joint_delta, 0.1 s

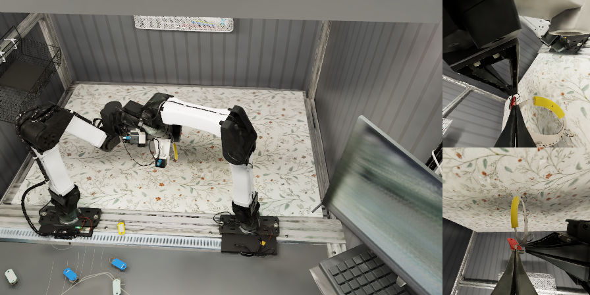R joints 69 96 92 -77 37 -107, 209 -33 216, 60 -10 -80, 12 99 -3, 2. L joints -31 93 34 58 66 59, 230 -6 196, -11 -99 -1, -52 7 -85, 2. Camera -612 -248 1045, 68 4 -73, 6 -100 0

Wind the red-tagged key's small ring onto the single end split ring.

R501500500504499501498 L503498509491503497498
